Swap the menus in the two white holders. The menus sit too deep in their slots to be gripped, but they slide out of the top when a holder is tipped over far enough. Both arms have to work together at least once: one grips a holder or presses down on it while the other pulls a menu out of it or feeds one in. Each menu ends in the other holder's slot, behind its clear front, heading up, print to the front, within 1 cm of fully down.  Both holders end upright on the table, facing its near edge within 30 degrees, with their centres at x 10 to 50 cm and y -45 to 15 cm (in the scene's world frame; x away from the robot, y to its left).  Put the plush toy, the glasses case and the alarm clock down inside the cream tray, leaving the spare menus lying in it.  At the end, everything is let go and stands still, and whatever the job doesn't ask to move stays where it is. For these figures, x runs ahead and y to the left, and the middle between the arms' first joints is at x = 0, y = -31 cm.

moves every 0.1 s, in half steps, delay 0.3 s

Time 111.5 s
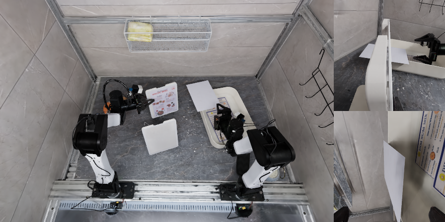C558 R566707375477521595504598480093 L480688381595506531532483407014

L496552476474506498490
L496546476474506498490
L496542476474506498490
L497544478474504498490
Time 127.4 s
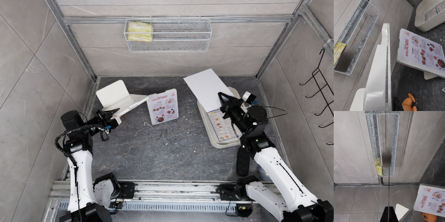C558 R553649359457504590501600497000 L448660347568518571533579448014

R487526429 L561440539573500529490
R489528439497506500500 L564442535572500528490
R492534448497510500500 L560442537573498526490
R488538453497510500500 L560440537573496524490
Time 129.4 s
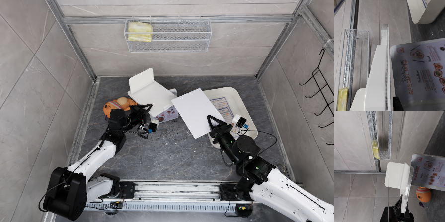C558 R541655336455503589503600498000 L480673360569514571498598482014

R505500496 L509436502534504496490
R504496498 L507436501534502496490
R501496498 L504436501531502493490
L502436501529502492490
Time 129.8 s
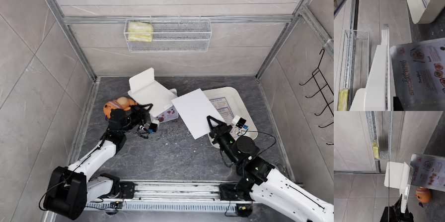C558 R541656336455503589502600498000 L481673361569514571498599483014

L499440502526500492490
L499448502523500493490
L500456500519500495490
L499464502514500495490
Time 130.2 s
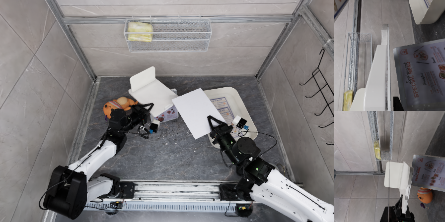C558 R541655335456501590501600499000 L481672361570511571497599488014

L500474500510500497490
L500482500505500496490
L500486500
L498490499
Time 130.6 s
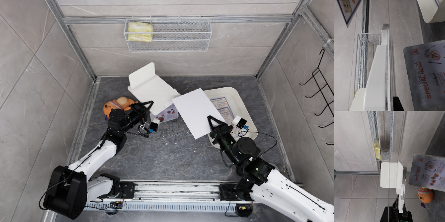C558 R541655335456501590501600499000 L482668361570505571498600495014

L500494500
L500496500
hold
hold
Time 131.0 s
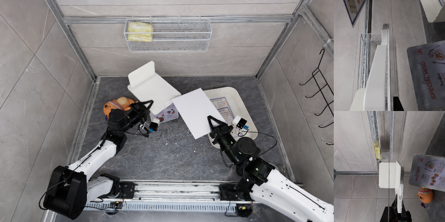C558 R541655335456501590501600499000 L482666361570503571499600497014

R492514501498498499500
R485526503496498499500
R484526505
R484526508
R487520507498500503500
R488516506
R491514505498500503500
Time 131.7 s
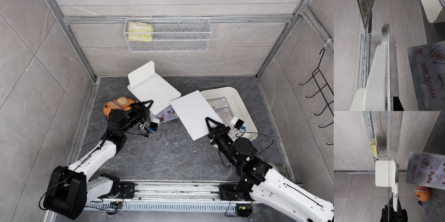C558 R539658335454503589502600497000 L482666361570503571500600496014

R494506505
R498508503
R502512501500500500500
R504518498498500499500
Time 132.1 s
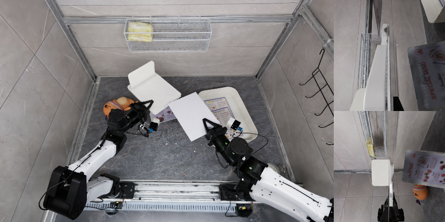C558 R537662336454505588502600495000 L482666361570503571500600496014

R503512500
R500506500
R500506500
R500504500
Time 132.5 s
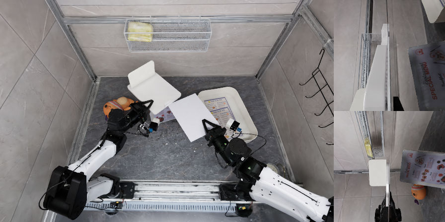C558 R537664336454506588502600494000 L482666361570503571500600497014

R500506500
R500504500
R500504500
R500504500
R500504500
R500504503498500496500
R499504504
R496508505496500495500
R496508505
R495510506
R494512508
R490512510
R487510510498498496500
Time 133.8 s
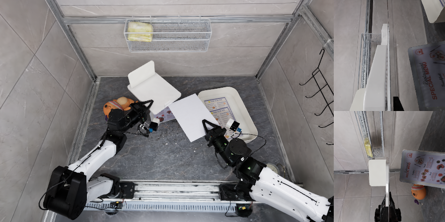C558 R537664336454506588501600494000 L482666361570503571500600496014

R474508498500496497500
R461506482500492497500
R446504468500490497500
R444502464501492498500
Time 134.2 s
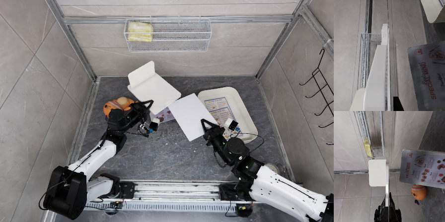C558 R536665337454506588501600494000 L482666361570503571500600496014

R451502469501496498500
R457500477500498497500
R467500497500500497500 L500496500
R472500514
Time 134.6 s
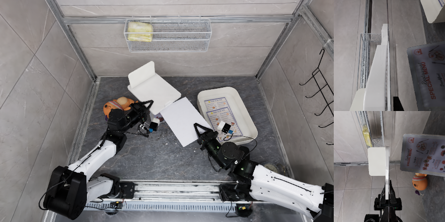C558 R527665331447505585500600495000 L482666361570503571500600496014

R475500529501498498500 L500496500
R475500536501494498500
R478498526501490498500 L500496500
R483498525502488497500 L500496500
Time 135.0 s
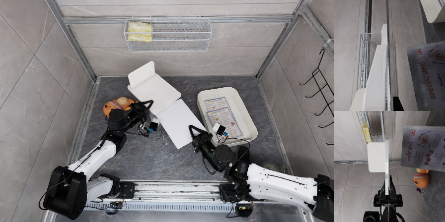C558 R522666330448504585499600495000 L482666361570503571499600496014

R490500523501486496500 L501496498
R490500525501484496500 L501496498
R490500523501486496500 L501496498
R488500519500486497500 L500496500
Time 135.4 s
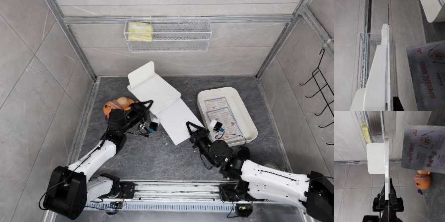C558 R520666334447504585499600495000 L481666361570504572499600496014

R488500519500486497500 L501496498
R490500520498486496500 L501496498
R490500520498488496500 L501496498
R490502513498490496500
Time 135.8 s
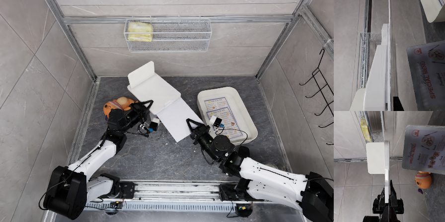C558 R520666339442503582498600495000 L481666361570503572500600496014

R491502508498492496500
R494502505498494496500
R494502505
R494502505
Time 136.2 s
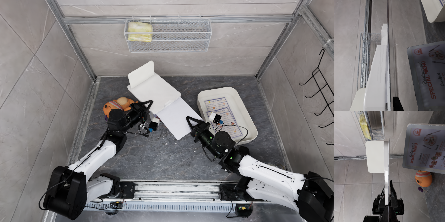C558 R520666341439503579499600495000 L481666361570503572500600496014

R494502505
R495502504
R496504502
R499506502
